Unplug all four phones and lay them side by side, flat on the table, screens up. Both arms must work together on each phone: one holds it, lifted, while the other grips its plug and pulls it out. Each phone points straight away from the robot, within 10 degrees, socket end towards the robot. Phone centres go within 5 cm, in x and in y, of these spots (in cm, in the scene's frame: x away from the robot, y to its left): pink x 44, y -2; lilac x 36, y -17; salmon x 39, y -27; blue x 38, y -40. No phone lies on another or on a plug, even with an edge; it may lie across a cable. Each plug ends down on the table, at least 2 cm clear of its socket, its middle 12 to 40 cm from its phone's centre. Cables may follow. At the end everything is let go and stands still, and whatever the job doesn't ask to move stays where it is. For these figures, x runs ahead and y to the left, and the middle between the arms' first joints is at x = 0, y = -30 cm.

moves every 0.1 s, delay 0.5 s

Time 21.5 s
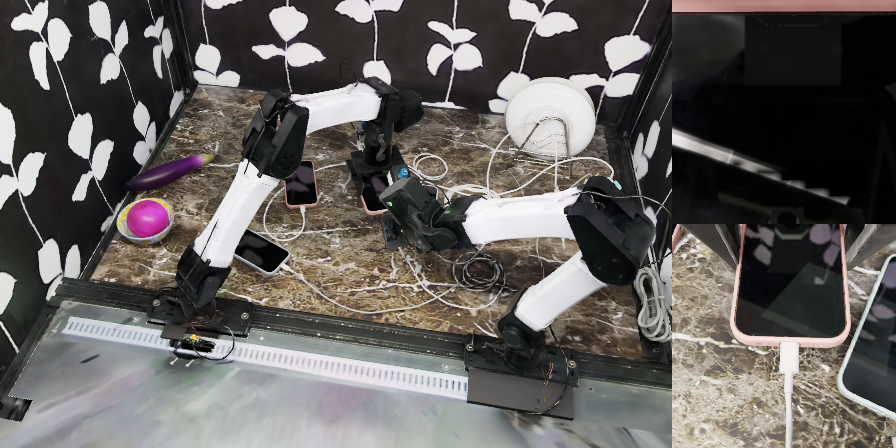C547 R527729463478561576596502526033 L518743498498600500597502526075

R494504510502499501500
R487507521503498503500
R485518532503499502500
R486525538502499502500
R487524534501499501500
R488518529501498502500
R489509523501498502500
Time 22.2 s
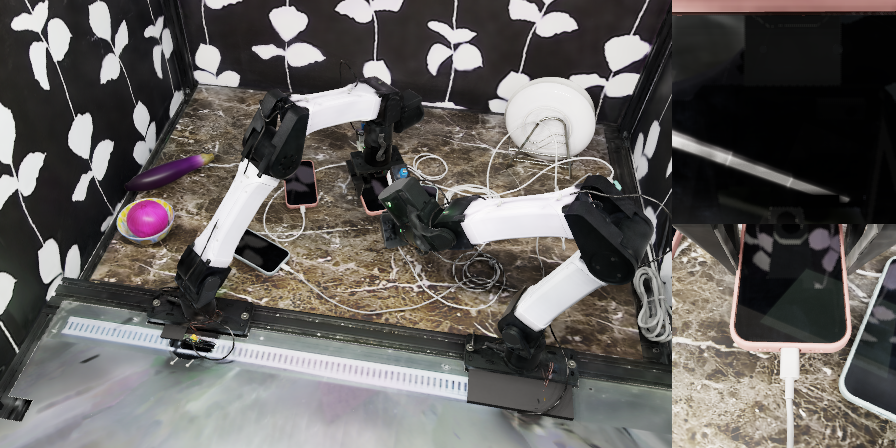C547 R526730464478561576597503526033 L518743497498600499597502526075

R491506520
R494503513
R495500507
R496497504
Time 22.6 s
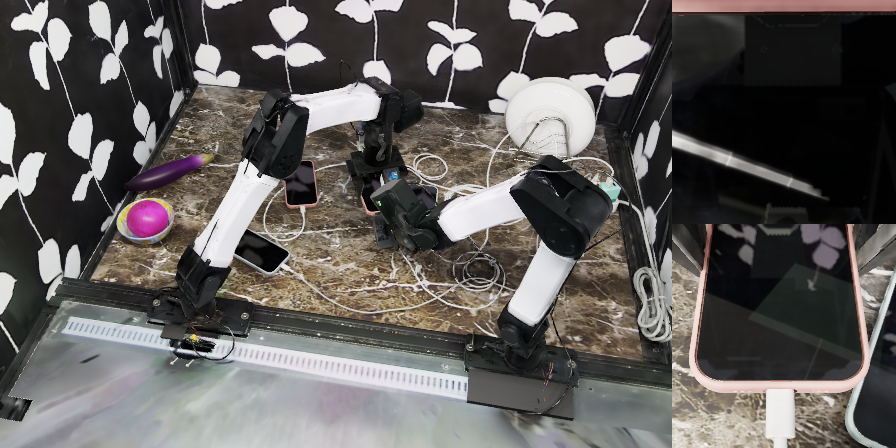C547 R525741474482562576597500523033 L518743497499600499597502526075

R496497503
R497498502
R498499502
R498499502
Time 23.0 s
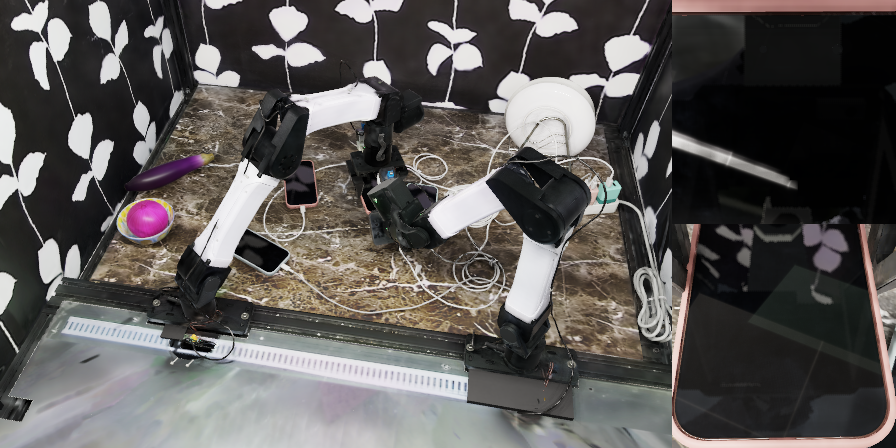C547 R523744479482562577597501522033 L518743497499600499597502526075

R498499502
R498499501
hold
hold
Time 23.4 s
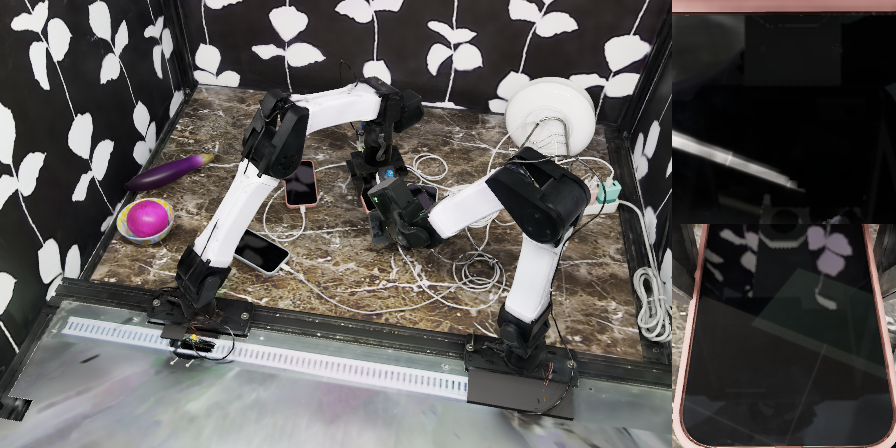C547 R523744479480561577597501524033 L518743497499600499597502526075

hold
R500499501500501499466
R500499501500501499466
R500500500500501499486
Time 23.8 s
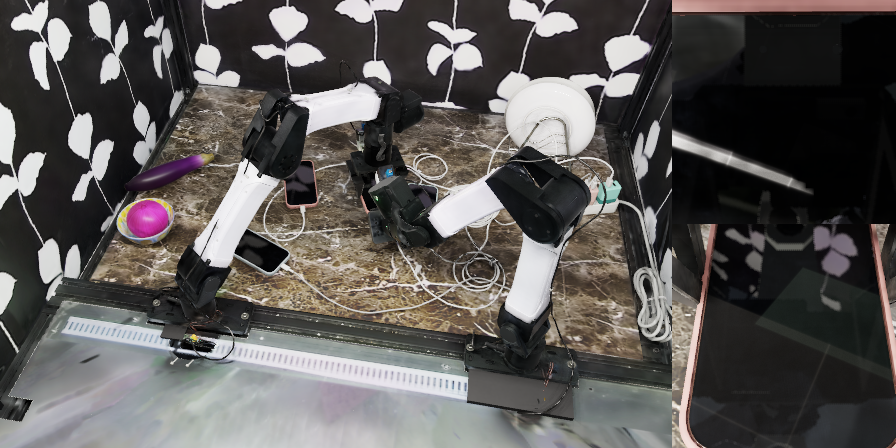C547 R523744479479561576597502525033 L518743498499600499597501526075

R500500499500500500490 L502499500
R500500499500500500490 L502499501
R501500500500500500490
R503501492500501500490 L499500505
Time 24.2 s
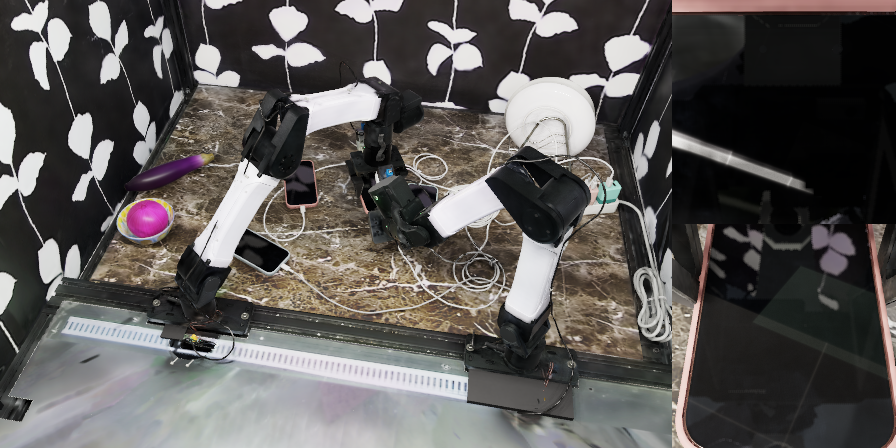C547 R523744480480561576597501525012 L518743498498600500597502526075

R506501485500502500490 L497500510499501500490
R510501478 L496500516
R512502470 L495500521
R512506467 L495504529501502500490
R511512465495500499490 L495511538504503501490
R510521470494499500490 L493520543508514500490
R510524477496499500490 L492526538508525500490
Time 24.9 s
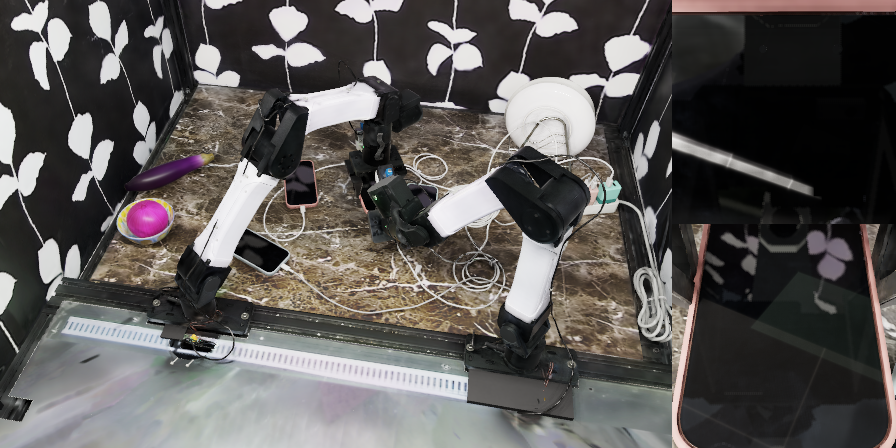C547 R523743479480560577597501524010 L518742497499600498597502525075

R512526487 L494536516504536503490
R509527491 L498541503502542504490
R509529493 L500541499500532504490
R507527494498501501490 L500539499500519503490
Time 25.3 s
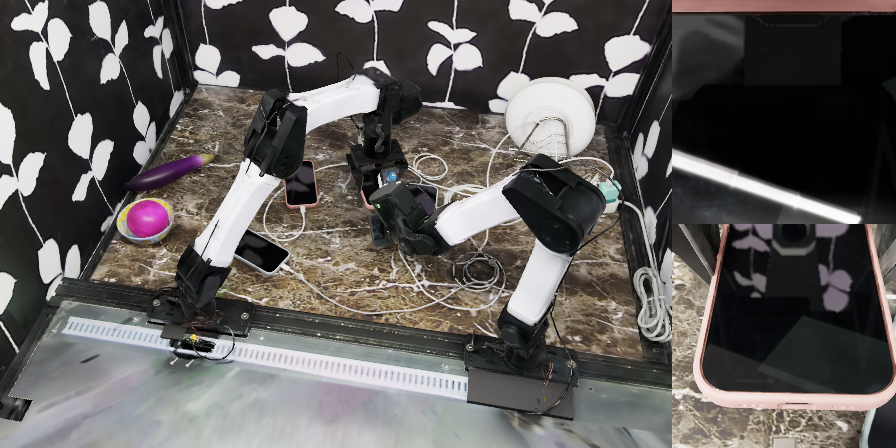C547 R523740473479557579597502524010 L518739500502600496597499523075

R507523494498501500490 L500535500500510503490
R507521494498500500490 L497536497498505505490
R507516494 L497529498498504505490
R507512494 L497525498498503505490
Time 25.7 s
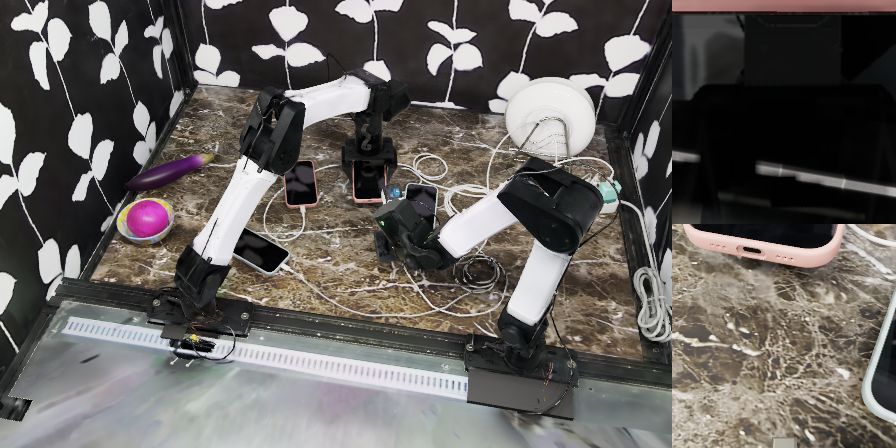C547 R526749469480560578597501525010 L515747507503600500600497493075

R505507495 L497524497498503505490
R505506495 L496523496498503505490
R506507494 L495523496498503505490
R507508494 L496522496498503505490
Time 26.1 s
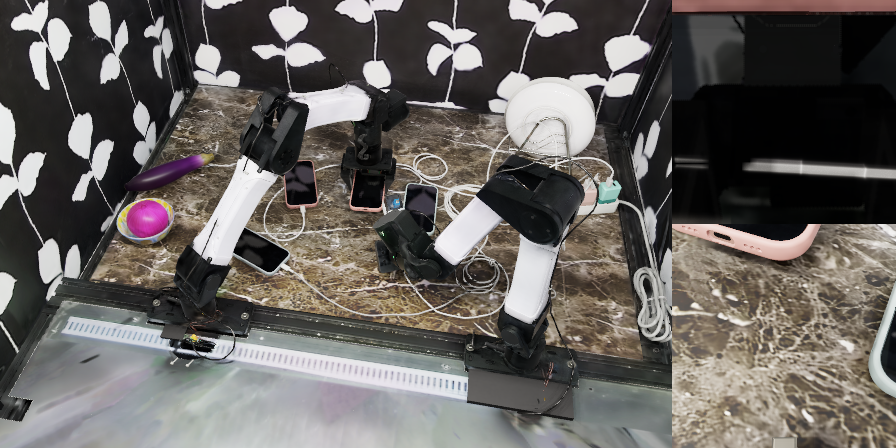C547 R526754468480561577597501525010 L515751507503600501599497487075

R506507495 L497519497498503505490
R503504497 L498513498499502503490
R501502499 L498505499
hold
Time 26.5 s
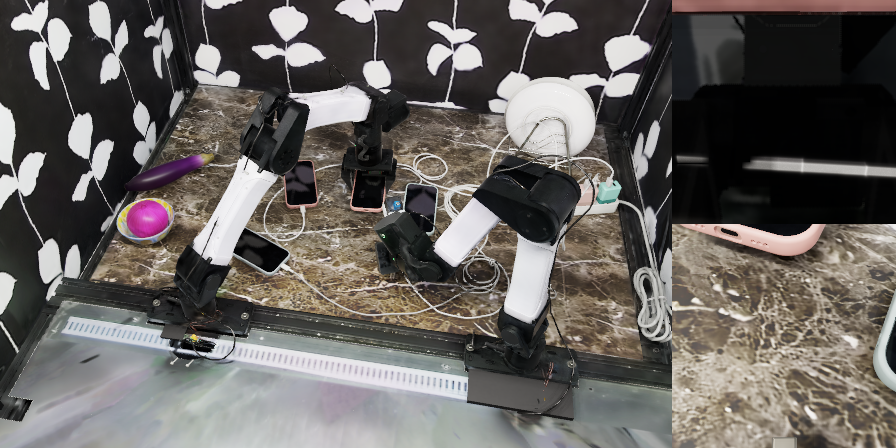C547 R526754468479560577597502525010 L515752507503600501599497487075

hold
R506500494497501497524 L498495498499500501517
R512498489495501493524 L496491497498500501517
R513483483493500492520 L494483495497499502515
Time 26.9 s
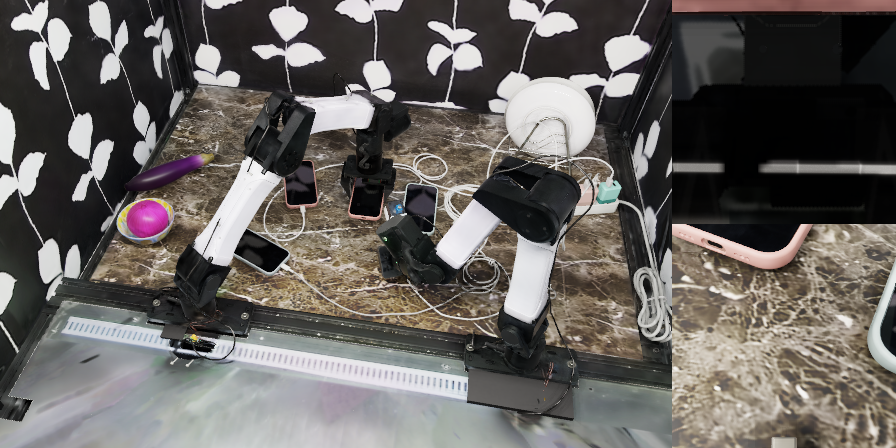C547 R527756467479561576597501525010 L515757506499600500599501485075

R513470480493499492500 L493475494496498503500
R491451488495497495500 L492458497498495502500
R471442496496496497500 L491446500499492501500
R449453508495495497500 L473445508500490499500
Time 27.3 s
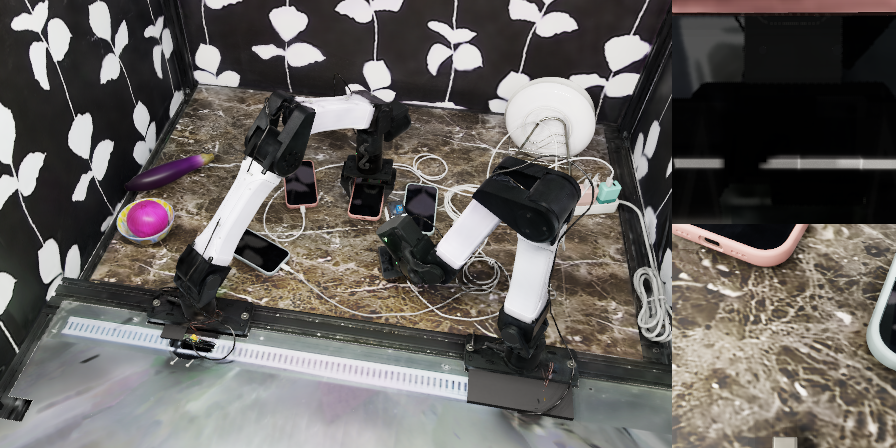C547 R528756467480562576597501525023 L515757506499600500599501484082

R439468514494494497500 L456444516501488498500
R437487517492494494500 L435455522501485498500
R437495515492494493500 L424465525501484498500
R438491515493494495500 L424477519500486499500
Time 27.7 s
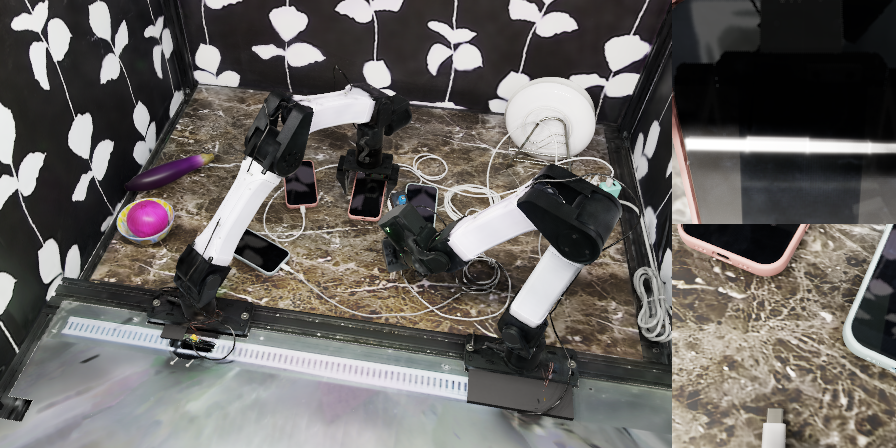C547 R527745464480565573596500527033 L514751506497600498599503484090

R439487515494494497500 L432483517500488499500
R450486513496495498500 L450485514501491499500
R460488511498496499500 L462484512502493498500
R478494503498497498500 L480485506502496498500
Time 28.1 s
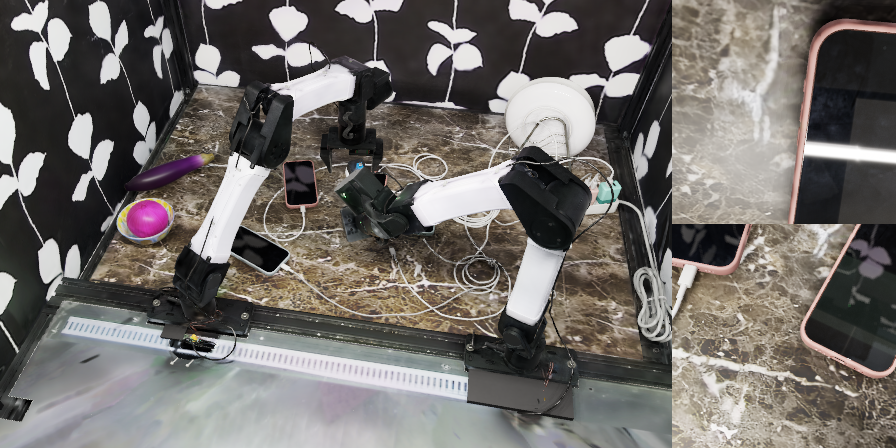C547 R503733471476568569595501533033 L498738513498600499600502499090

R491498498498498497500 L492486501502498498500
R498499496498498497500 L499486499
R499498496 L500487498
R497497497 L500487498
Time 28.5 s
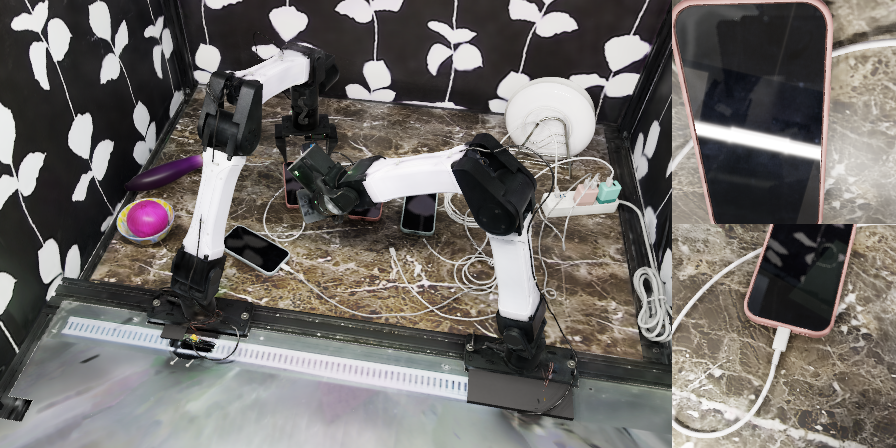C547 R485729478472569566593503536033 L479737519497600497599503512090

R497496498 L500487498
R497496498 L500488498
R498498498 L500492498
L499498498
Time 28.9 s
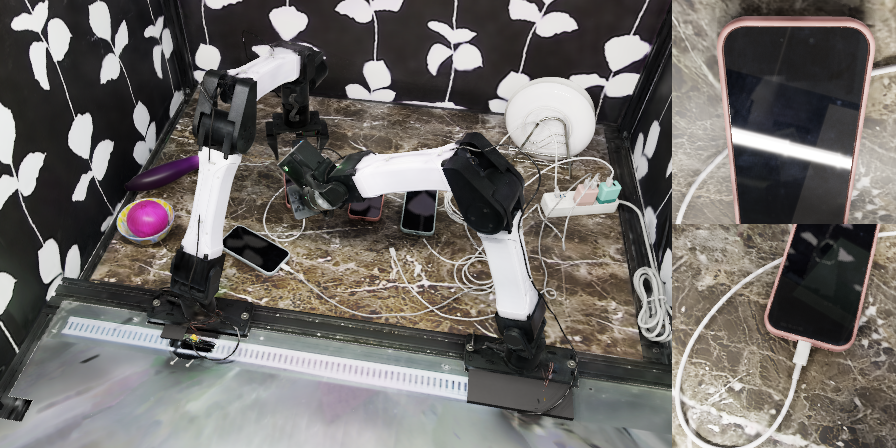C547 R482729479472571565593503537033 L475736520497600497599503514090

L499501498
L499502498
L500502499
hold
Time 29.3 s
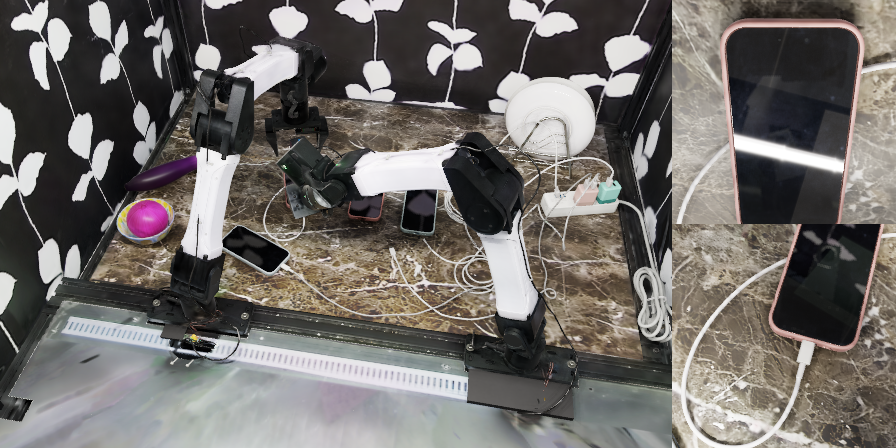C547 R481728478472571564592502538033 L475733520499600500599501514090

hold
hold
hold
L503514507502500499500
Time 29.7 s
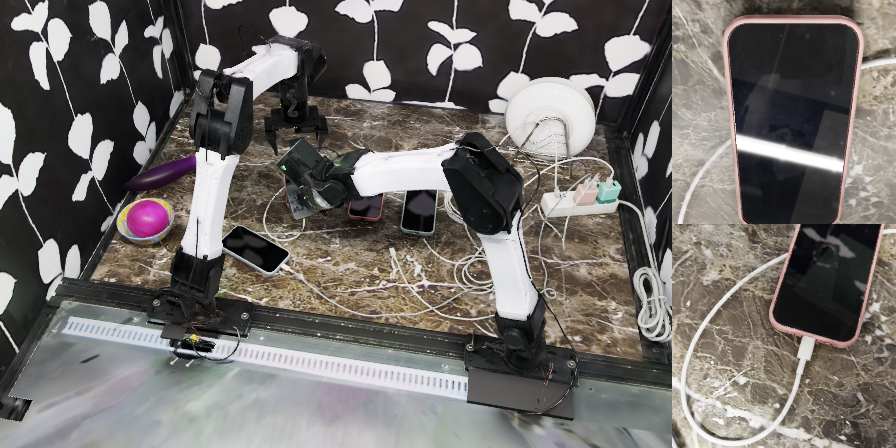C547 R481728478472572564592502538033 L475733520499600500599501514090

L506526514505500498500
L507542514504501498500
L507551514504501499500
L505548511502501499500
L503544508501500500500
L503534507
L503527507
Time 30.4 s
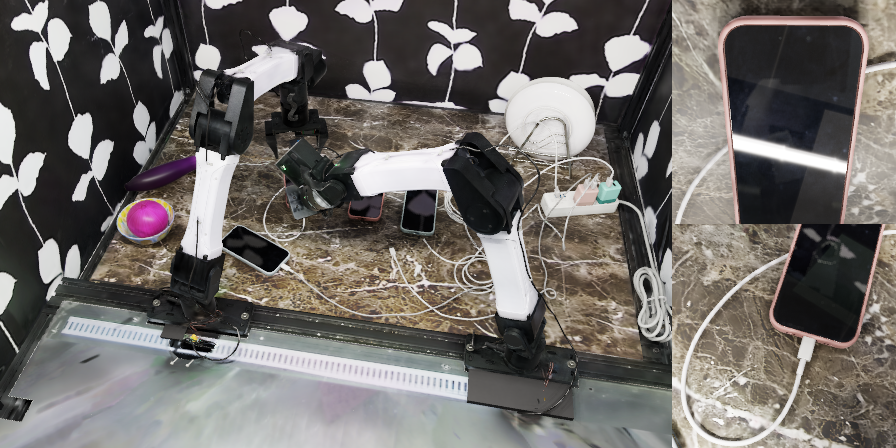C547 R481728478472572564592502538033 L475738520499600500599501514090

L502525505501501500500
L501526502499500501500
L500522501
L500518501
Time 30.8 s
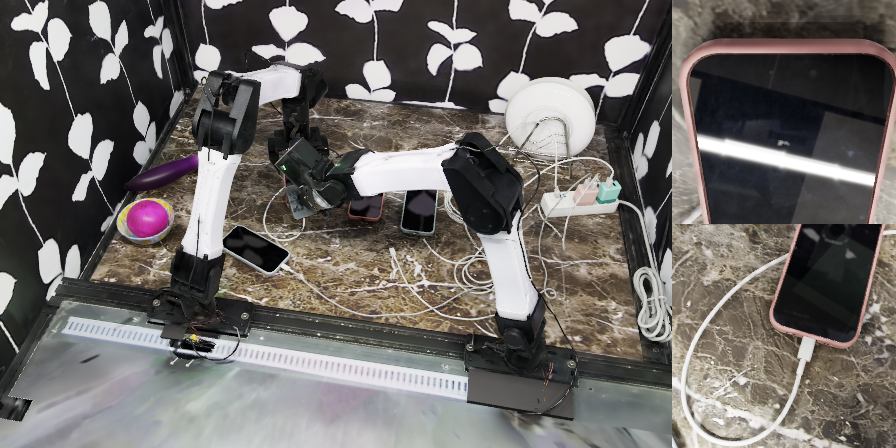C547 R481728478472572564592502538033 L475749520499600499599501514090

L500513502
L501511502
L501511502
L501511501
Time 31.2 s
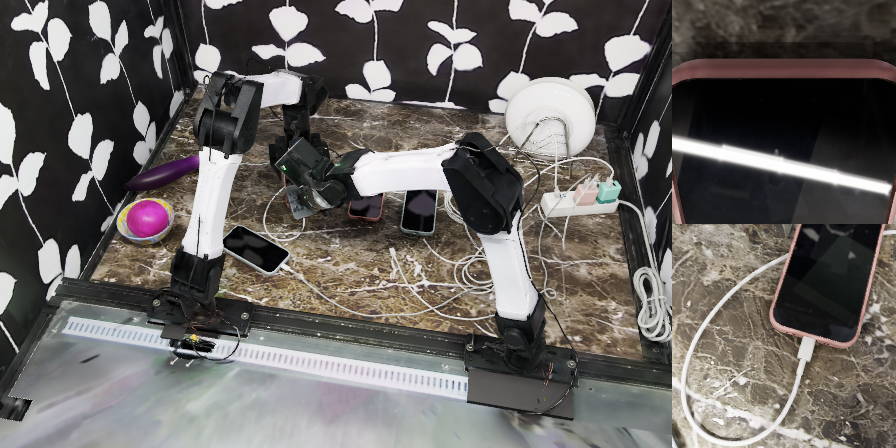C547 R481728478472572564592502538033 L476754520499600500599501514090

L500510501
L500506501
L500503501
hold
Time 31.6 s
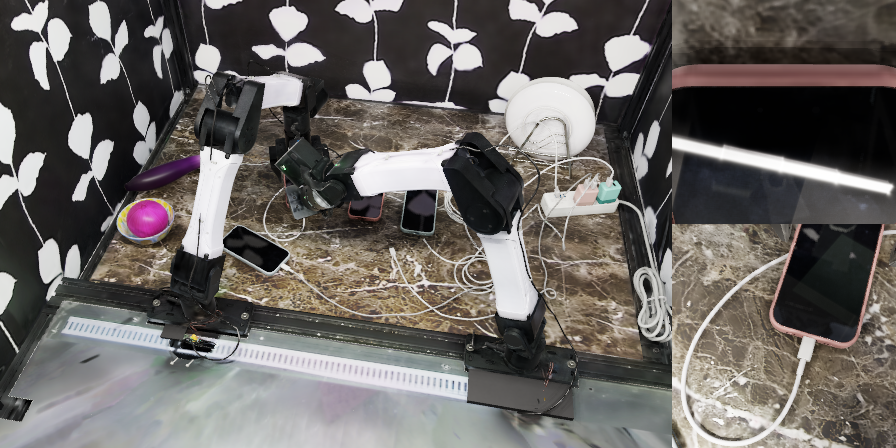C547 R481728478472572564592502538033 L476754520499600500599501514090

hold
hold
hold
L499500499500500500460
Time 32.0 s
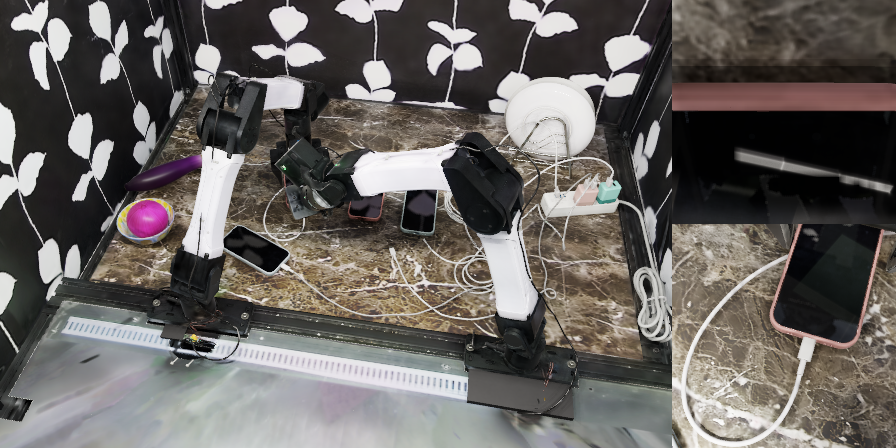C547 R481728478472571564592502538033 L476757521499600499599501514090

L499500499500500500460
L500500499500500500460
L500499499500501500460
L500499499500501500460
L498485496498497500490
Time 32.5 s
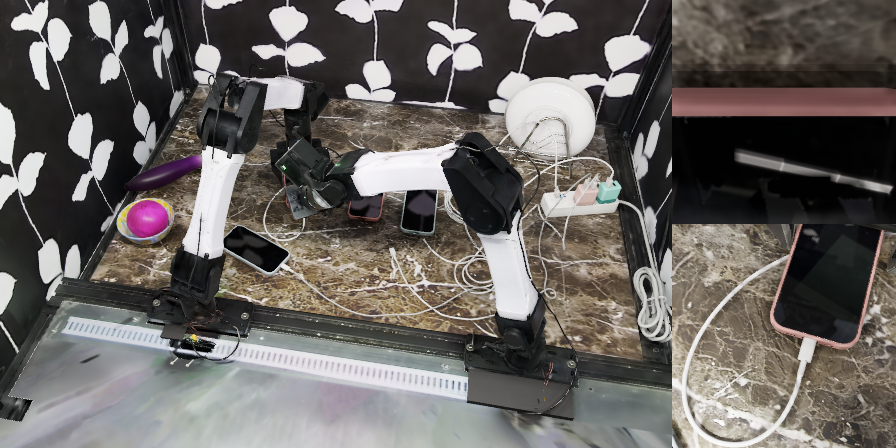C547 R481728478472571564592502538033 L476757521498600499599502514083

L496472492497493501490
L486458488498484500490
L478446486501477499490
L474447487504478498490
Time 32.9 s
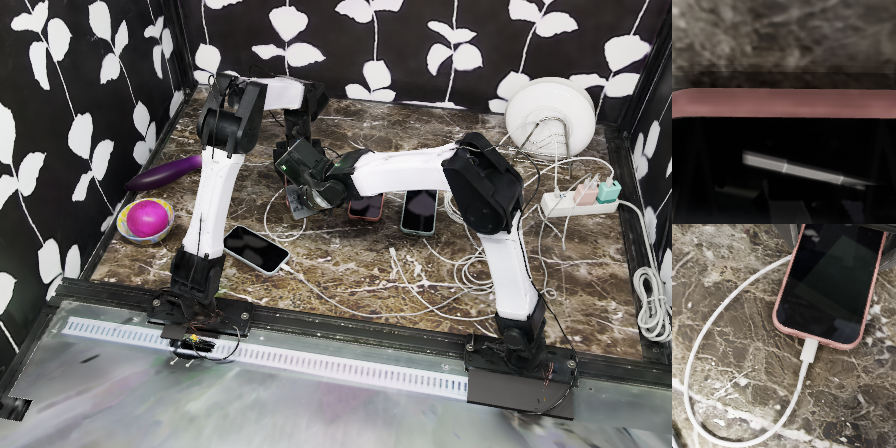C547 R481728478472571564592502538033 L475757521498600499599502514075

L471454487506481498490
L480469490504488499490
L490481493502494500490
L498486499502497499490
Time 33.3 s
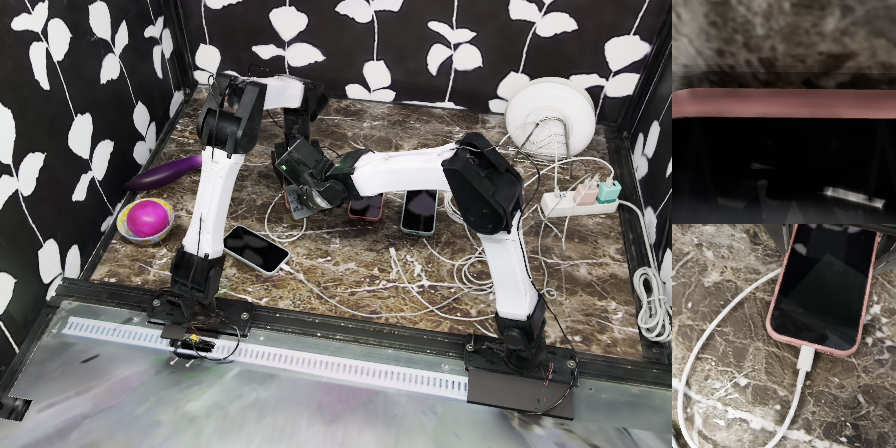C547 R481728478472571564592502538033 L474754517497600494597504523075

L499486501
L500486500
L500486500
L500486500
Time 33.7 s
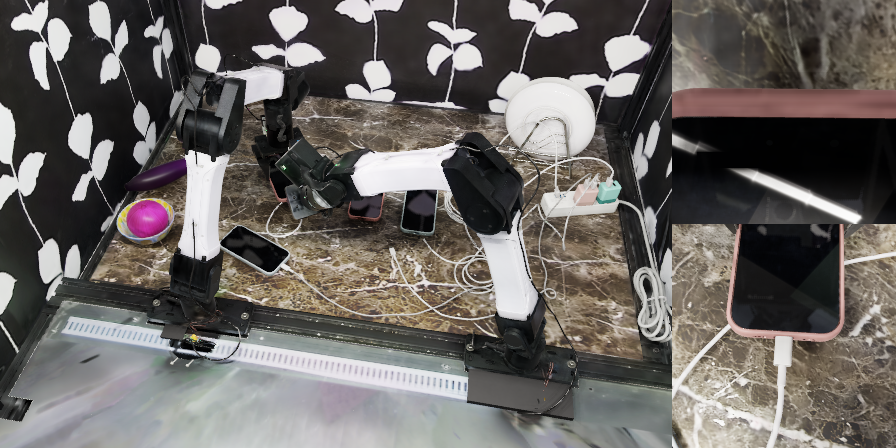C547 R481728478472571564592502538033 L466746514499600497593502537075

L500487501
L501491501
L501496501
L501498502
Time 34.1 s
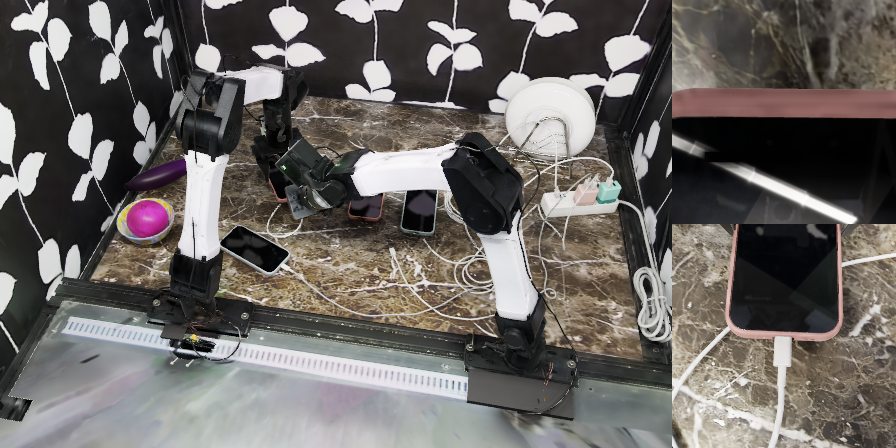C547 R481728478472571564592502538033 L466745514499600497592502539075

L501499503
L501499503
L501499503
L501500502
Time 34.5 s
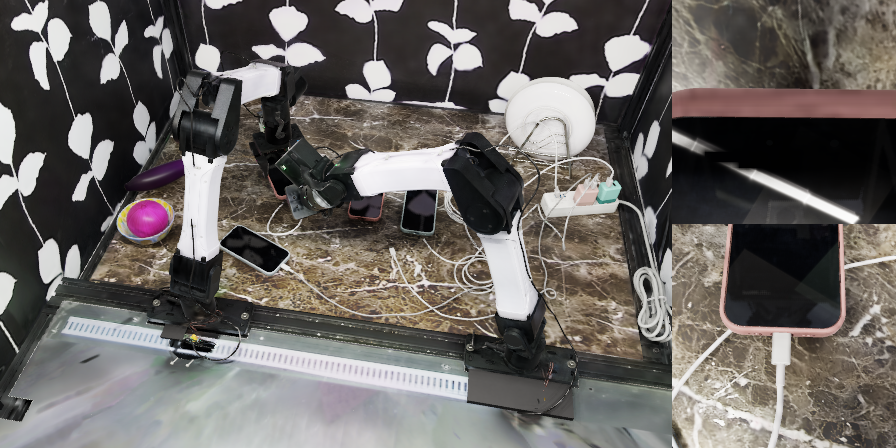C547 R481728478472571564592502538033 L466742514499600498592501539075

hold
hold
hold
R494506509501501501500
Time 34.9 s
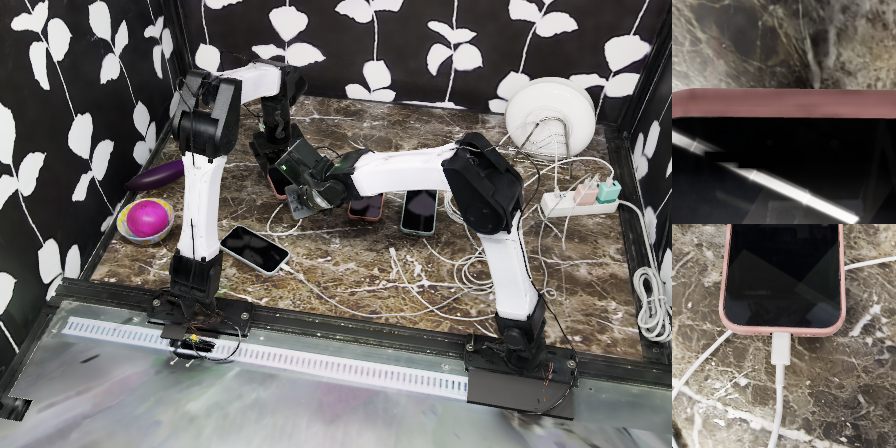C547 R481728478472571564592502538033 L466742514499600498592501539075

R489512518
R484522529502502501500
R483530535
R488530533501502500500
R491525528
R494517520
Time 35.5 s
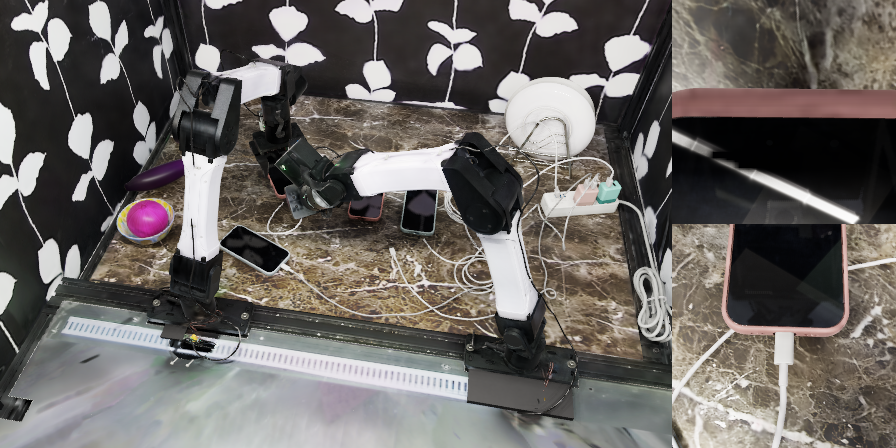C547 R480729478472571564592502538033 L466742514499600499592501539075

R494512516501500501500
R496507511
R498505508
R500503504
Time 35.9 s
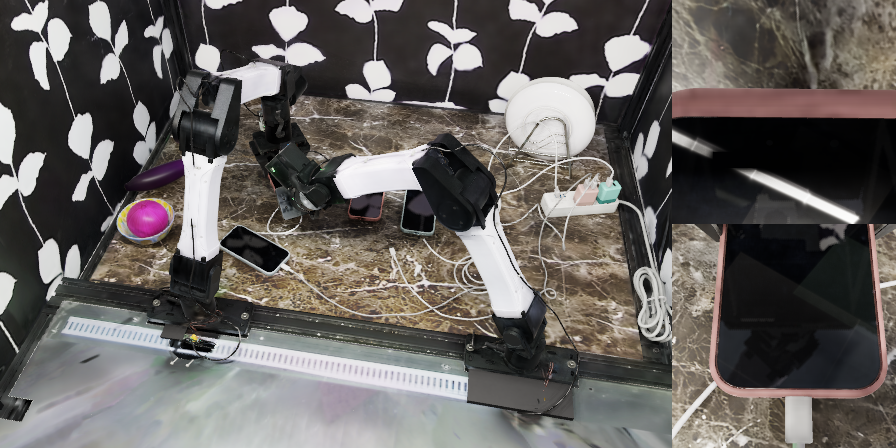C547 R475740488474571566593501536033 L466742514499600499592501539075

R501502504
R501502504
R501503503
R501503503
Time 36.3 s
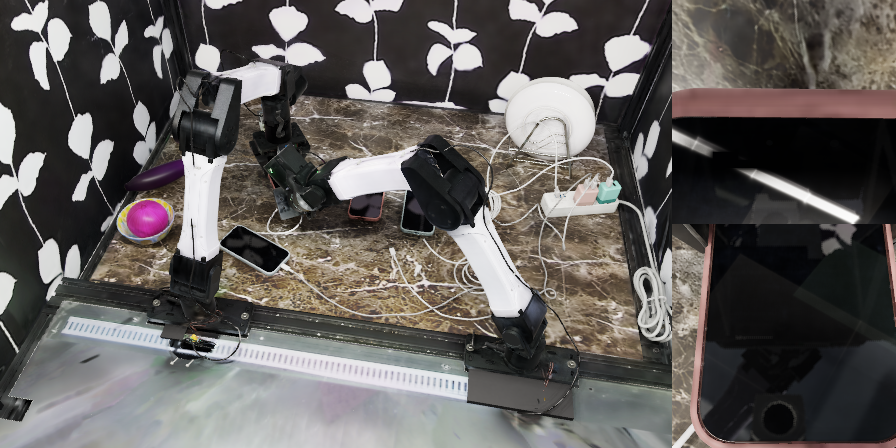C547 R474742491474570566593501536033 L466742514500600499592501539075

R501503502
hold
hold
hold
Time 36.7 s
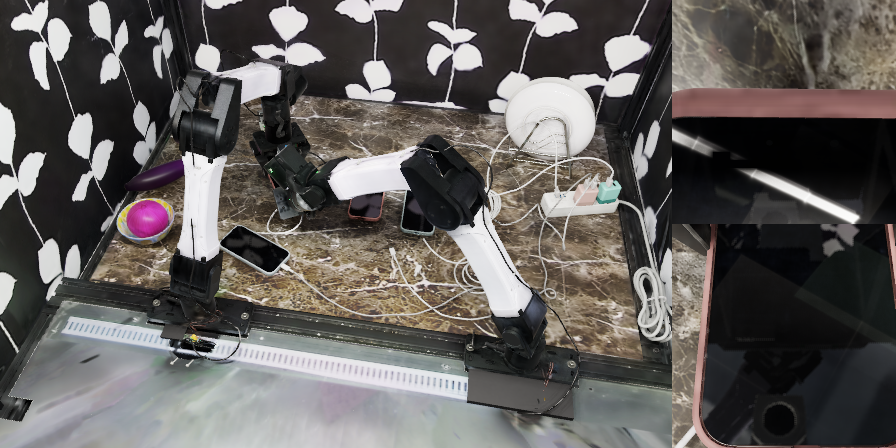C547 R474742492473570566593502536033 L466742514500600499592501539075

hold
R500499500500500500466
R500499500500500500466
R499499499500500500485
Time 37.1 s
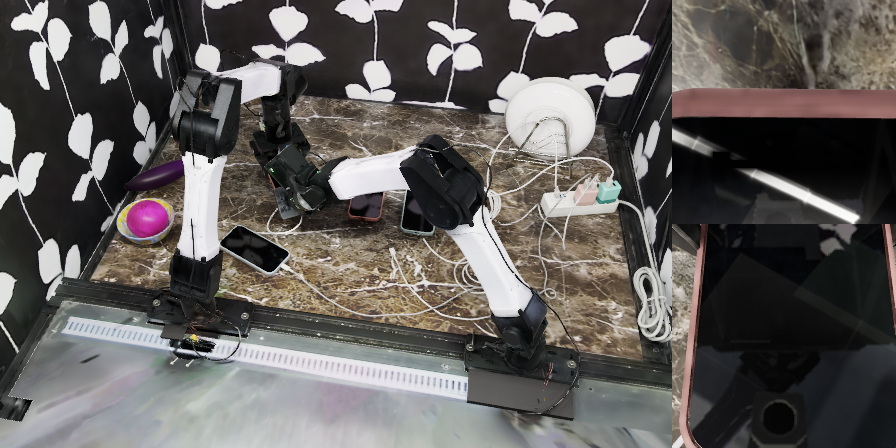C547 R474743492474570566593501536033 L466742514500600499592501539075

R498499498500500501490
R498499499499500501490
R499499499500500501490
R501498493 L498500505500501500490
R503497487500501501490 L496500509
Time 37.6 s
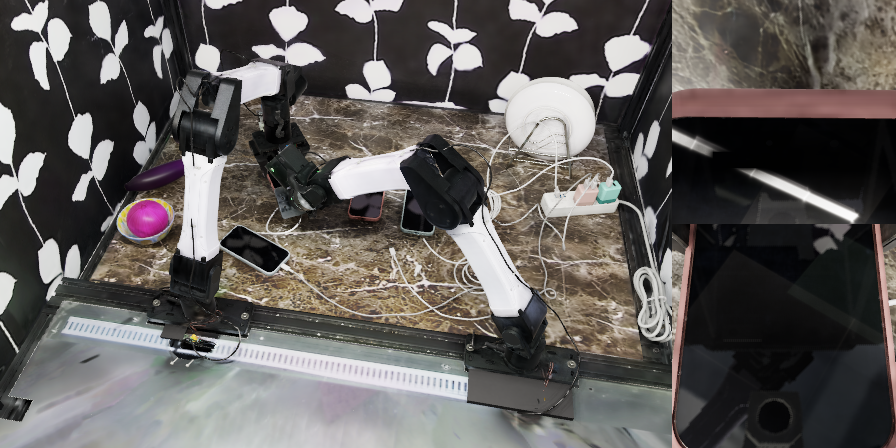C547 R474743493474570566593501536010 L465742514499600499592502539075

R508498481 L495500515
R512499472 L493501520
R513499466 L490500523500503500490
R512499463497499499490 L487498530504504501490
R518502467497498499490 L480500539508515501490
R525504473497497499491 L475503541508525502490
R539500488 L474511534504537503490
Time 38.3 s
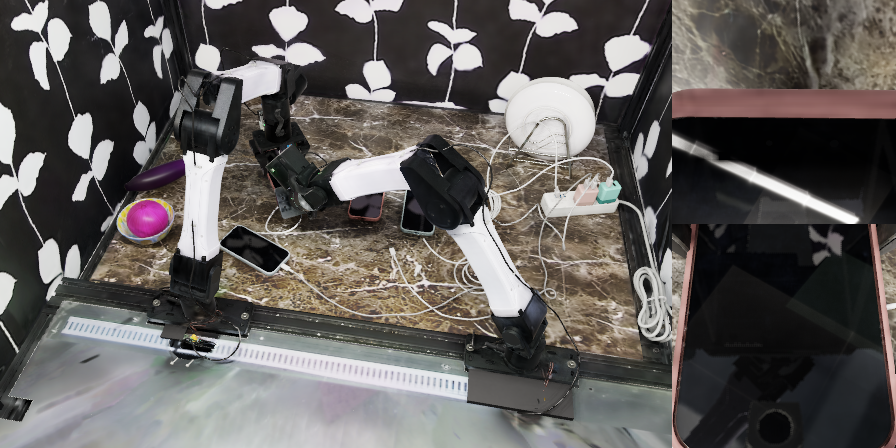C547 R475743492473568568594502535010 L466742514500600494592502538075

R547494497502500503490 L474517532501546504490
R553492501503501504491 L479526527501544504490
R553493500504500504491 L481530523501539504490
R541502500504500504491 L487530512500525504490
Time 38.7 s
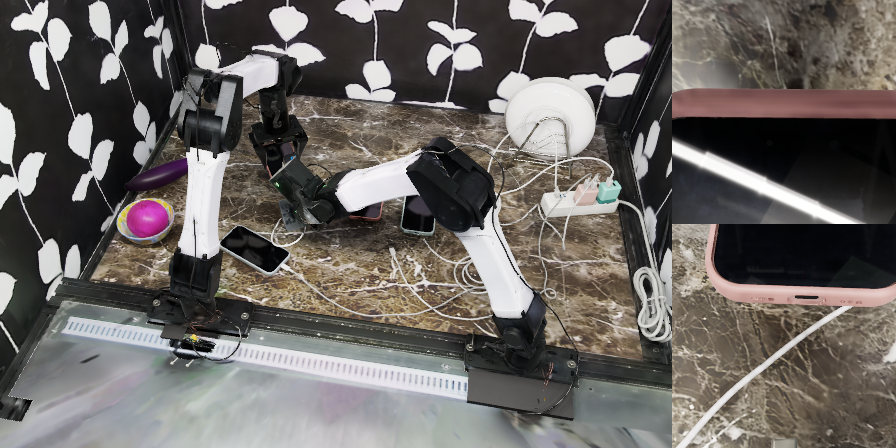C547 R477745484473570566593501537010 L464741522502600498594498533075

R531510499503500503491 L494529506500513503490
R518516498502499501491 L496525501499506502490
R512517496501499499491 L495524495498503503490
R507511498 L494521494497502503490
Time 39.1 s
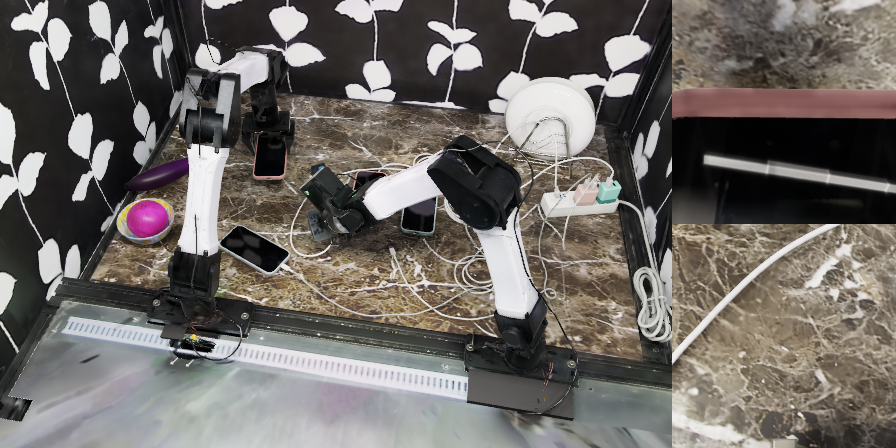C547 R493748481474571565593502536010 L458746532502600501600498499075

R506510498 L494517494497502503490
R507508497 L495513496497502503490
R508507496 L495511495497502503490
R509508496 L495511495497502503490
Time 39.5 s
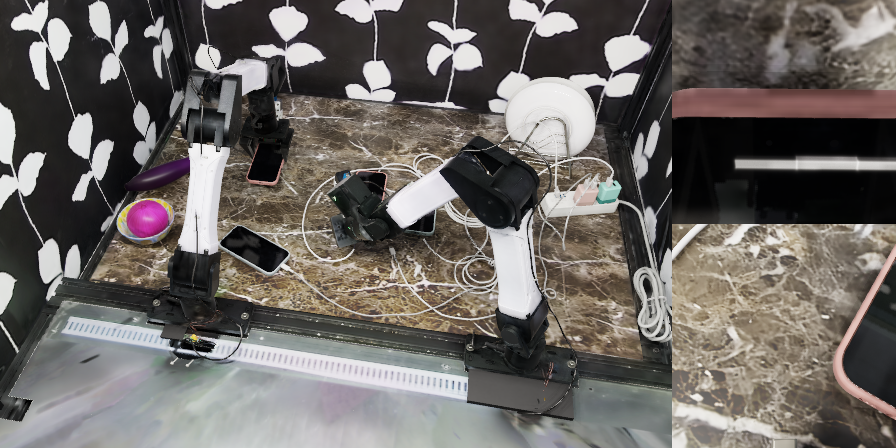C547 R503752481473570566593503535010 L457752535501600503599499485075

R509508496 L495510495497502503490
R508507496 L495509495497502502490
R505503498 L496507496
R503501500 L497503497
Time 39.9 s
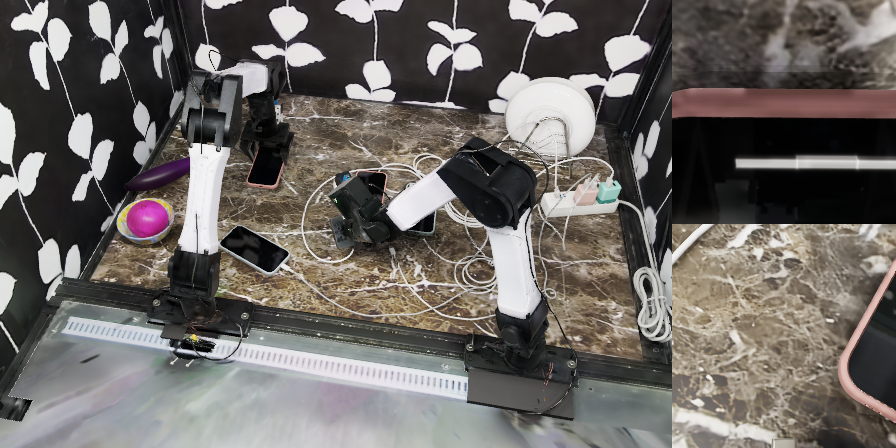C547 R502753481472569567593503536010 L457754535501600502599499485075

R502499501 L498501499
R501499501
hold
hold
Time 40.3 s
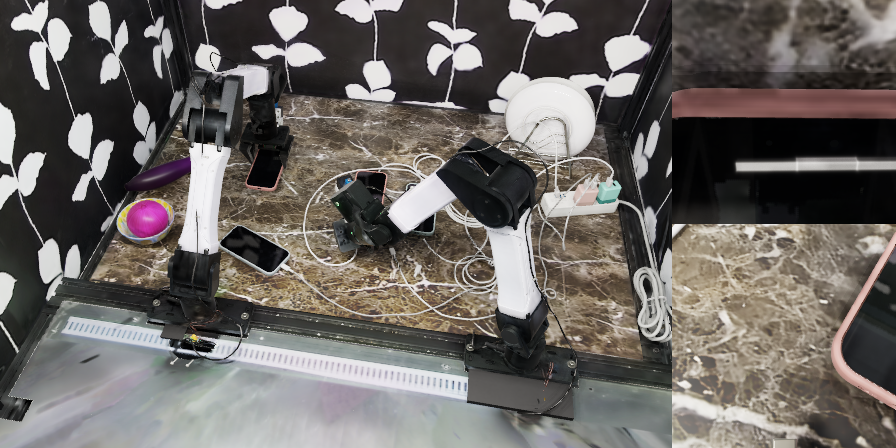C547 R504755480473570566593502536010 L456756534499600500599501483075

hold
hold
R503496498499501499525 L500494496499499500517
R505494495498501498525 L499489493497499501517
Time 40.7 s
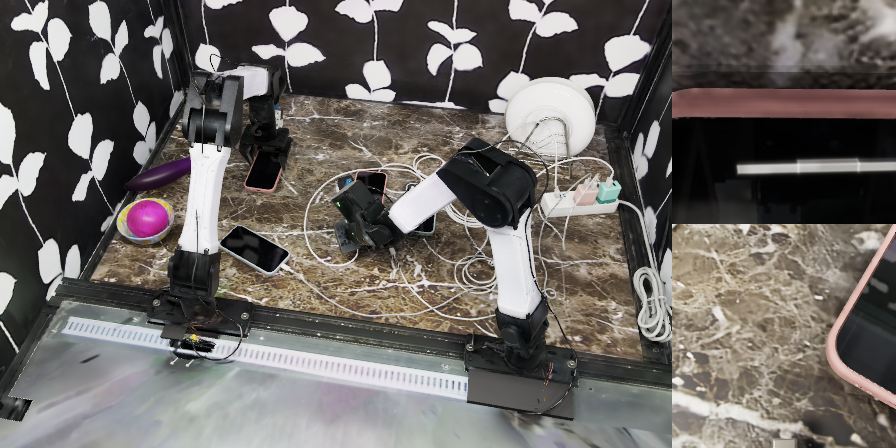C547 R504755480474570566593501536010 L455757533499600500598501483075

R508486492498502497519 L499479492497495501515
R510478490498502497500 L499469493497492501500
R510464487498505498500 L500450492501479500500
R510457485498508498500 L501435487504468500500
R503450479499509499500 L502438464506459499500
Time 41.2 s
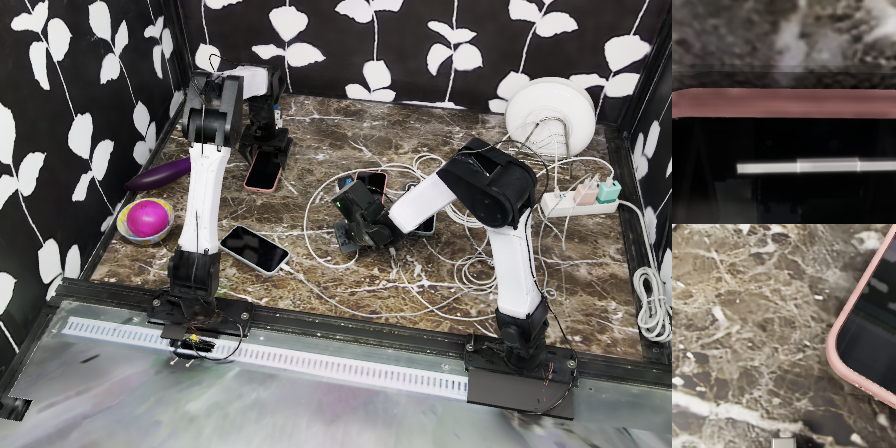C547 R505755480474571565593501536033 L455757533499600498598501483090

R496446475500510500500 L503445445508455499500
R491451472500509501500 L500463423505453499500
R489459472500508501500 L502478418504453499500
R489470477500506501500 L502487418503452500500
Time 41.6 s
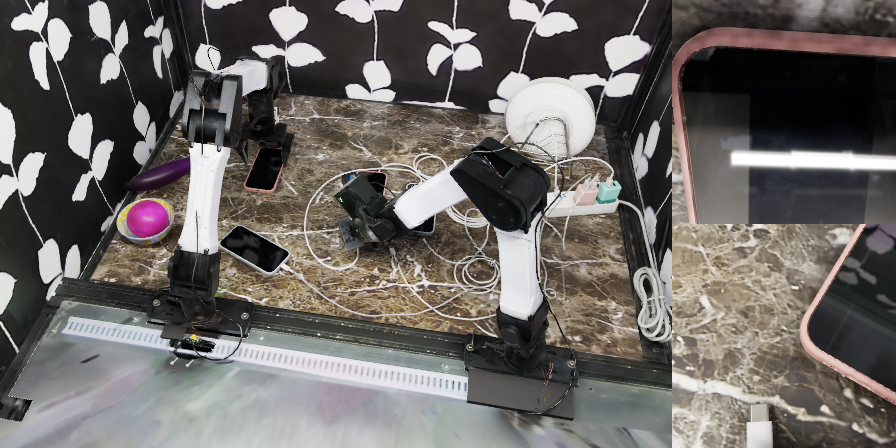C547 R508750478477573565594499534033 L454751531498600495600502492090

R488476481501504501500 L501490418502452500500
R494482489501503501500 L501489422503454500500
R498487495501503501500 L500489424503457500500
R502491499500503501500 L501491439503468499500
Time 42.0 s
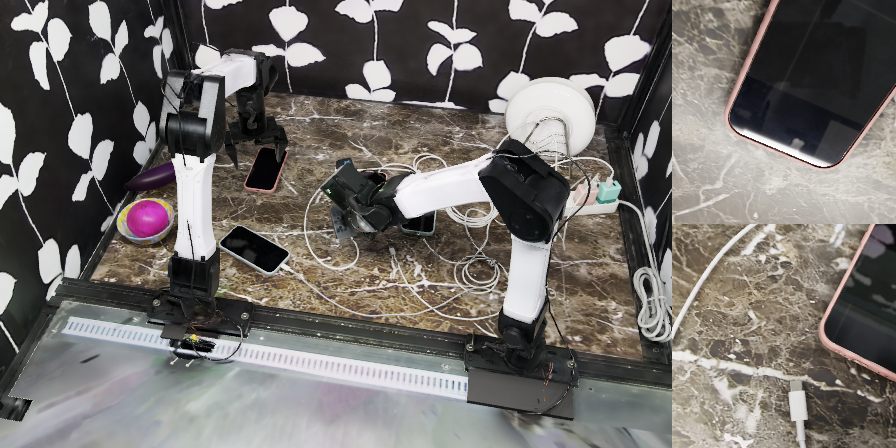C547 R502733469479571567596501529033 L452736507498600497593503537090

R502491500501503501500 L501494451502478499500
R501491500 L501497472500486499500
R501490500 L500499484499491500500
R500491500 L500499492498494500500
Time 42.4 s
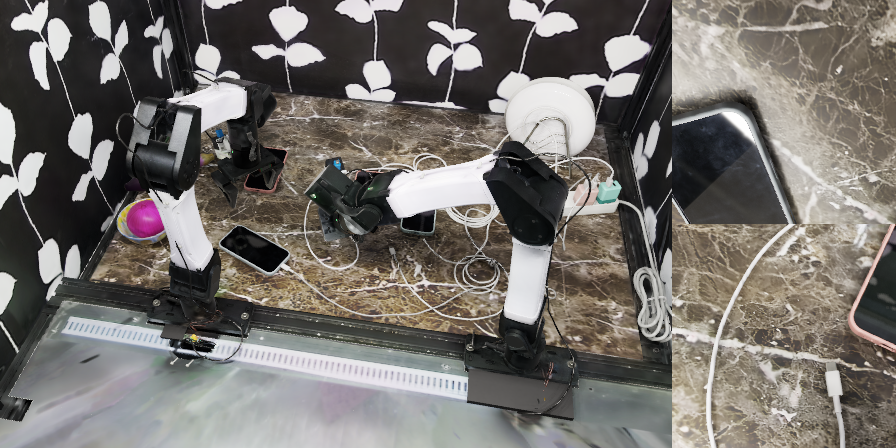C547 R499730465479571567596501529033 L452734483498600497574504567090

R499491500 L500500494498496500500
R499494499 L499500494
R499496499 L500500494
R499498499 L500500494
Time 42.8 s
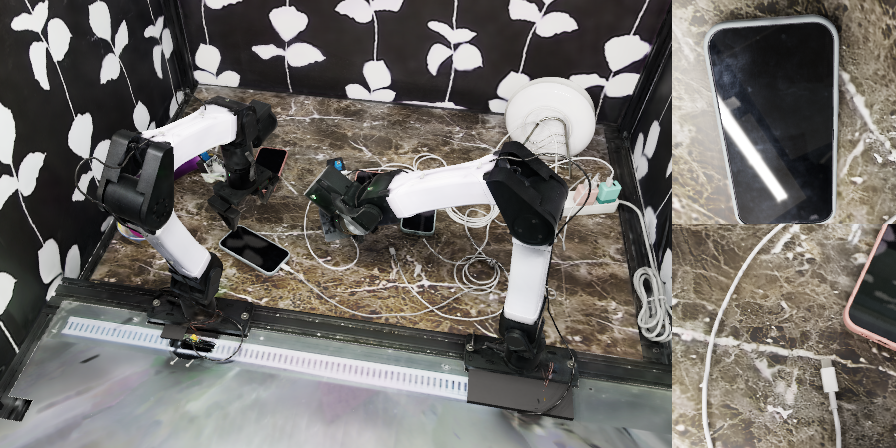C547 R499730465480571567596501527033 L452732469500600500560500580090

L500500495
L500499497
hold
hold
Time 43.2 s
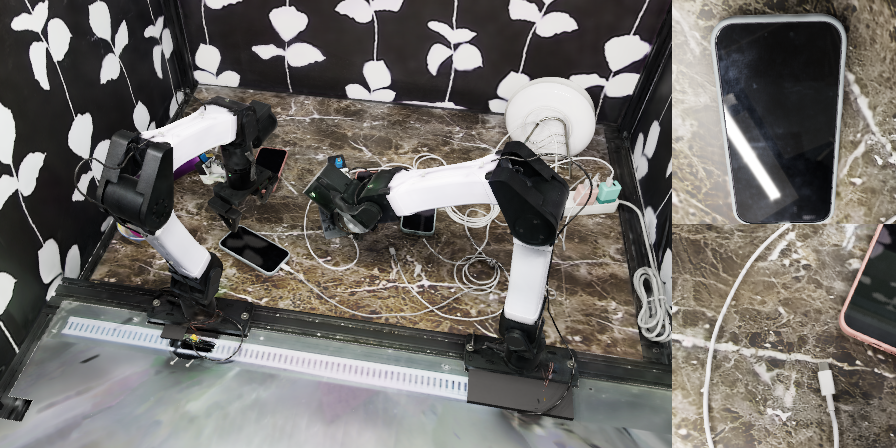C547 R499728465481570568597502526033 L452732469499600500556501583090

hold
hold
hold
L503512509504500498500
